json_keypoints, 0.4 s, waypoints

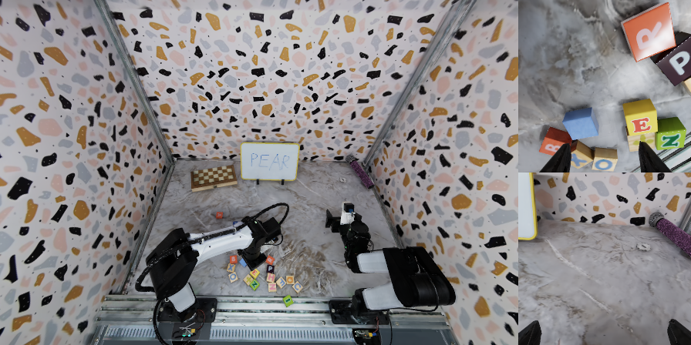R 356 -296 99, 97 -2 -25, 0 -100 8, 94. L 156 85 61, -3 5 -100, -80 -60 0, 50. Camera -106 64 883, 66 -1 -75, 1 -100 2
{"right": {"points": [240.5, -293.0, 129.1, 356.6, -239.2, 94.0, 356.3, -352.4, 103.3]}, "left": {"points": [159.8, 79.5, 181.1, 128.5, 64.1, 61.1, 184.4, 105.7, 61.4]}}

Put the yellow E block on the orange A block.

{"right": {"points": [240.5, -293.0, 129.2, 356.7, -239.1, 94.3, 356.4, -352.4, 103.5]}, "left": {"points": [130.3, 73.0, 171.7, 107.4, 47.1, 51.6, 151.4, 101.6, 51.8]}}
